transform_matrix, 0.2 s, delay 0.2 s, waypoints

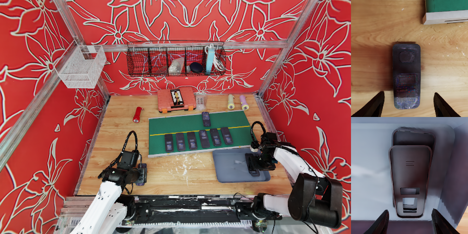R 190 -341 39, 1 0 -100, 4 -100 0, 61. L 156 265 52, 32 -9 -94, -2 -100 9, 67. Camera -99 63 864, 61 2 -79, 0 -100 -2
right matrix: 0.999 0.036 0.009 0.190 0.036 -0.999 -0.003 -0.341 0.009 0.003 -1.000 0.039; gripper: 0.061
left matrix: 0.947 -0.019 0.320 0.156 0.009 -0.996 -0.087 0.265 0.320 0.086 -0.943 0.052; gripper: 0.067

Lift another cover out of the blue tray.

right matrix: 0.999 0.038 -0.014 0.190 0.038 -0.999 0.001 -0.342 -0.014 -0.001 -1.000 0.022; gripper: 0.062
left matrix: 0.947 -0.017 0.321 0.156 0.011 -0.996 -0.086 0.265 0.321 0.085 -0.943 0.052; gripper: 0.068
